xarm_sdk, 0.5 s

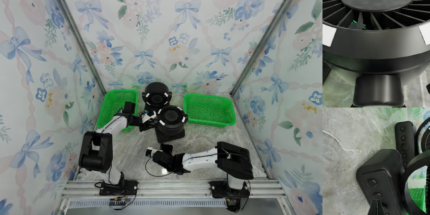R 225 66 82, 82 24 -51, 55 -14 82, 0. L 332 120 158, 16 -85 -51, -98 -19 0, 35. Camera -114 76 882, 63 0 -78, 0 -100 0
right.set_servo_cartesian([224.6, 65.8, 81.9, 122.0, -14.4, 97.4])
right.set_gripper_position(0)
left.set_servo_cartesian([332.1, 119.9, 158.3, -179.9, -59.6, -79.4])
left.set_gripper_position(320)

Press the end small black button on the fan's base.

right.set_servo_cartesian([239.7, 60.2, 61.8, 118.6, -11.7, 99.3])
left.set_servo_cartesian([332.0, 120.0, 158.3, -180.0, -59.6, -79.4])
left.set_gripper_position(0)
